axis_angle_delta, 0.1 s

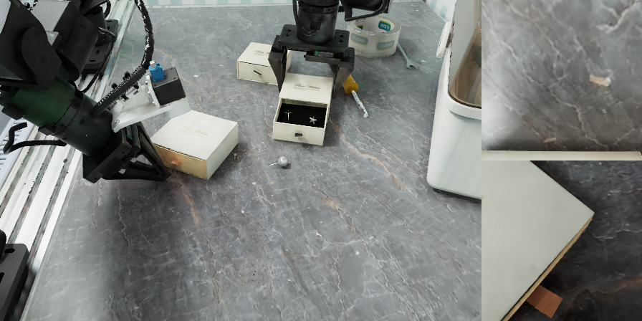R 160 -90 20, 62 14 -77, 22 -98 0, 6. L 389 100 23, -2 1 -100, 96 -28 -2, 79. Camera 247 -517 388, 4 77 -64, 100 -6 -1

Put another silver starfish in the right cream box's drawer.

right position: 0.0 0.0 2.7; rotation: -0.88 -0.09 0.46 0.7; gripper: 0.0
left position: 0.0 0.0 0.0; rotation: -0.41 -0.91 0.04 0.1; gripper: 7.7
